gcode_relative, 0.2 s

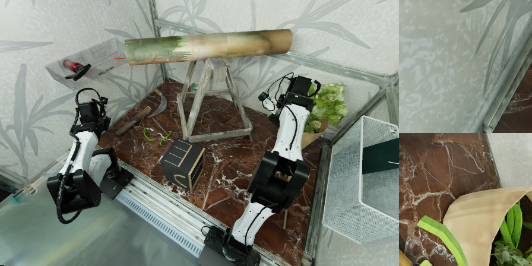R 491 -270 252, 61 6 -79, 75 -35 56, 4. L 144 497 150, 42 74 -53, 50 -68 -54, 22. Camera -117 -236 782, 54 32 -78, 51 -86 0

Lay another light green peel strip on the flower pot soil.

T1 G91 G1 X34.2 Y-30.7 Z-5.9 A-1.9 B-1.6 C-3.7 S1.1
T2 G91 G1 X0.0 Y0.0 Z0.0 A0.0 B0.0 C0.0 S22.1
